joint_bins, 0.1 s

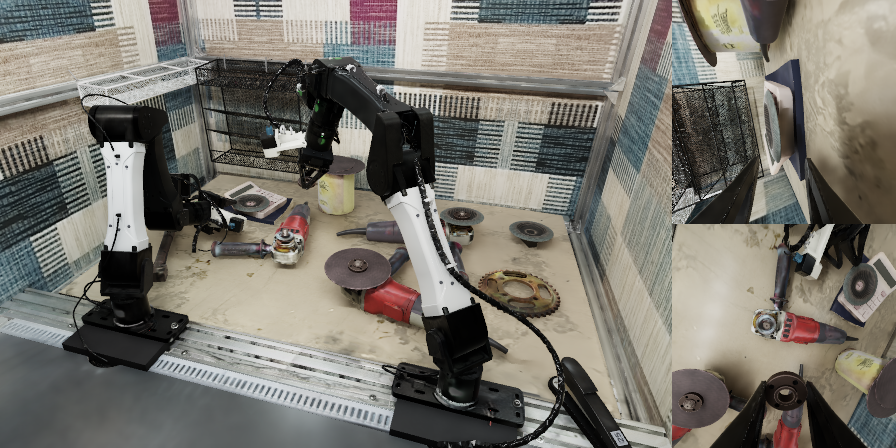R joints 46 130 143 -86 -10 -66, 321 62 215, 7 33 -94, 91 36 19, 39. L joints 14 112 28 62 29 105, 418 323 51, 90 -28 -33, -30 16 -94, 46. Camera -531 -268 600, 84 26 -48, 29 -96 -1

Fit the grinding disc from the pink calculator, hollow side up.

128 128 128 128 128 128 0 128 128 129 126 130 129 123
